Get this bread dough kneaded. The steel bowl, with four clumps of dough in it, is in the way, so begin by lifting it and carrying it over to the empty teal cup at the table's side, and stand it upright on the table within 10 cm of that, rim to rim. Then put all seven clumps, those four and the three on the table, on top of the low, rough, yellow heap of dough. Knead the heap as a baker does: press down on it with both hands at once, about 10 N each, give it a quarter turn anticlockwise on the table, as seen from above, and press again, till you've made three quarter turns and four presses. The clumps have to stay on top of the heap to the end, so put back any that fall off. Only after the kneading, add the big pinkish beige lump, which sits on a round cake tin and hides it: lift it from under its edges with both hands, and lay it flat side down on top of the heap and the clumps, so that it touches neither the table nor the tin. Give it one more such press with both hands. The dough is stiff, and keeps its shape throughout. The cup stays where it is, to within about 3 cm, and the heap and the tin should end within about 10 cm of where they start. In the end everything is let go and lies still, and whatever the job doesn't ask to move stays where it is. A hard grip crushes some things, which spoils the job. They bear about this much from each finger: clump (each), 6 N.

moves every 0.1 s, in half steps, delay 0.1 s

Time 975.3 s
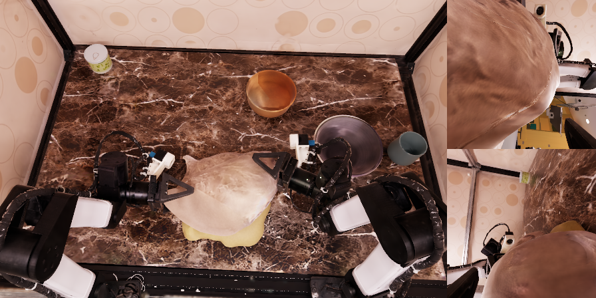C565 R520688328412512547518598509095 L480690306599512498512401497095

R505536488479496491500 L497516486480500505500
R505536486479496493500 L497516486480500505500
R505538486481496493500 L499520484482502503500
R503538486483496493500 L499526484482502503500
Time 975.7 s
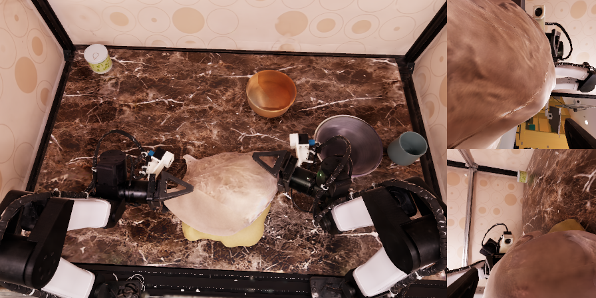C565 R520688328412514546519598506095 L480689307599512499512401499095

R503538486483496493500 L499528484484502503500
R503538486485496493500 L499528484484502503500
R503538486486496495500 L499528484482502503500
R503536486486498495500 L499526484482502503500
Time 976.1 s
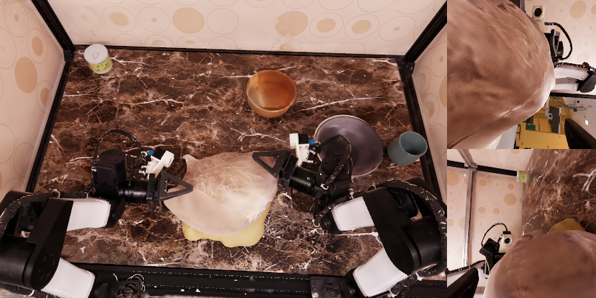C565 R520688328412514546519598506095 L480689307599512499512401498095

R503536488486498495500 L499524484484500503500
R503536488486498495500 L499520488486500503500
R503534488486498495500 L499514490490500503500
R503530490488500495500 L499510490492500503500
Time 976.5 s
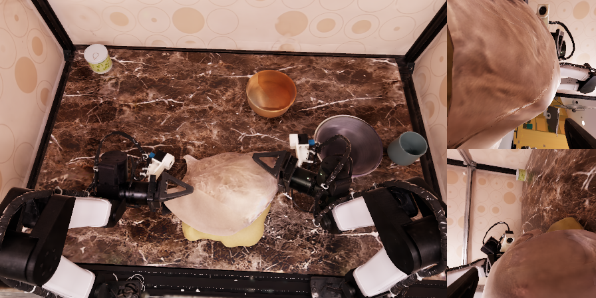C565 R520689328412515545520598506095 L480691306599513498513401503095

R503526492488500497500 L499508492
R502520494492502497500 L500504494
R502514496494502498500
R502506498
